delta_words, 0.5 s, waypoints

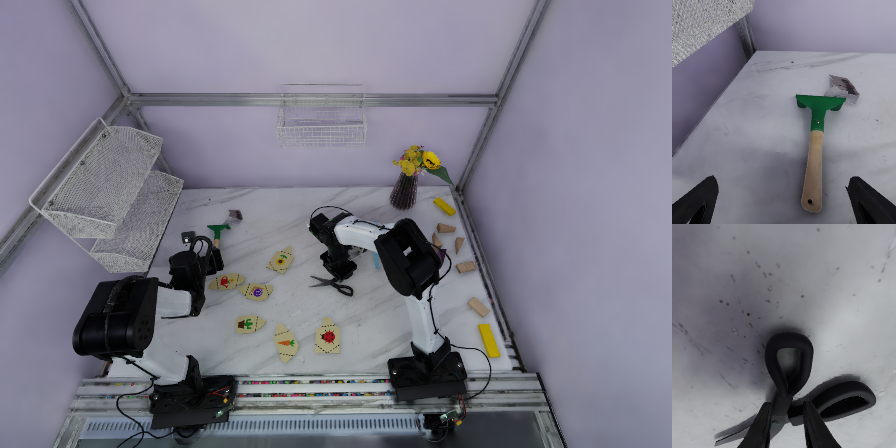R 12 876 478, 2 100 -4, 65 -4 -76, 22. L -426 817 529, -28 40 87, 96 10 26, 92. Camera 904, 0 79 62, 100 0 0

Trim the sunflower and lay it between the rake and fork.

R left 2 up 20 away 3 tipaway 1 ccw 53 tipleft 2 close 1 L right 67 down 10 away 7 tipnear 13 cw 10 tipright 3 close 4
